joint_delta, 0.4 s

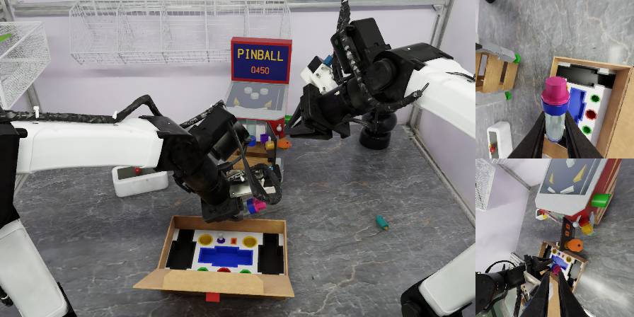R joints 26 72 77 -53 -22 28, 274 -103 285, 41 62 -68, 24 -78 -57, 14. L joints -55 85 64 -38 -3 34, 221 4 139, 33 -39 -86, -94 -10 -32, 24. Camera -357 22 678, 81 -3 -58, -4 -100 0

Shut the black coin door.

R448482412640438285499 L520646623277535578489
